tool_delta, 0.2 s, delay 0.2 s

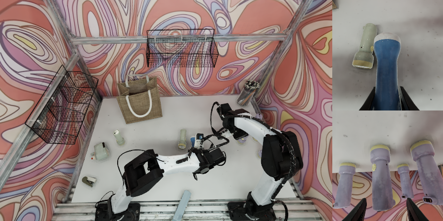R 401 766 461, 64 74 21, -20 -10 97, 59. L 135 802 361, -2 72 70, 99 9 -7, 33. Camera 882, -2 78 63, 100 2 0

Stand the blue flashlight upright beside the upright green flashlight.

R530500467512510534501 L536447461497480527467
